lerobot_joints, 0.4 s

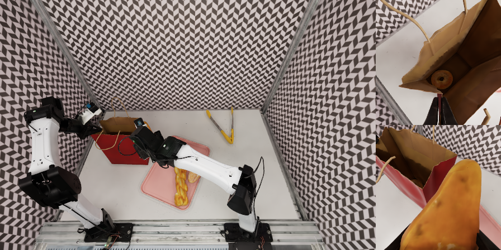R joints 63 109 112 -45 24 16, 297 126 276, 66 42 -62, 56 -83 5, 69. L joints 24 100 110 -82 36 62, 370 361 270, 46 -43 -78, -68 -73 0, 2. Camera -104 -58 878, 63 1 -78, 0 -100 -2
{"right_j1.pos": 63.4, "right_j2.pos": 108.7, "right_j3.pos": 111.7, "right_j4.pos": -44.7, "right_j5.pos": 23.9, "right_j6.pos": 16.4, "right_grip.pos": 74, "left_j1.pos": 23.8, "left_j2.pos": 99.6, "left_j3.pos": 110.1, "left_j4.pos": -82.3, "left_j5.pos": 35.9, "left_j6.pos": 61.8, "left_grip.pos": 3}

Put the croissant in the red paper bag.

{"right_j1.pos": 57.7, "right_j2.pos": 107.5, "right_j3.pos": 109.6, "right_j4.pos": -18.8, "right_j5.pos": 5.6, "right_j6.pos": 1.0, "right_grip.pos": 69, "left_j1.pos": 23.8, "left_j2.pos": 99.6, "left_j3.pos": 110.1, "left_j4.pos": -82.3, "left_j5.pos": 35.9, "left_j6.pos": 61.8, "left_grip.pos": 1}
